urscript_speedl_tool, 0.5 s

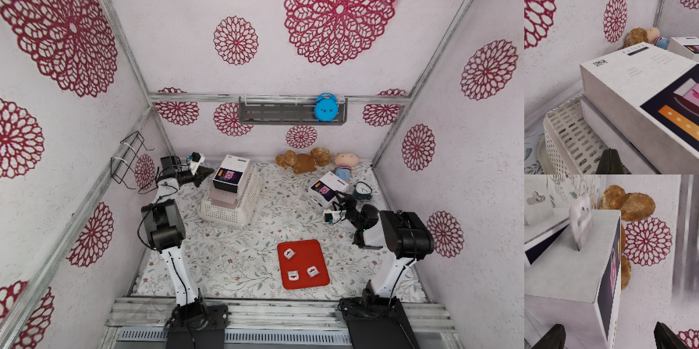R 339 831 560, -40 17 90, -7 -99 16, 68. L -237 749 657, 81 27 53, 55 -2 -83, 0. Camera 937, 0 76 65, 100 0 0

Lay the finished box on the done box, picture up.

speedl(in_tool([0.021, 0.003, 0.018, 0.00, 0.00, 0.00]), a=5) # right
rq_move(65) # right
speedl(in_tool([0.000, 0.000, 0.000, 0.00, 0.00, 0.00]), a=5) # left
rq_move(255) # left
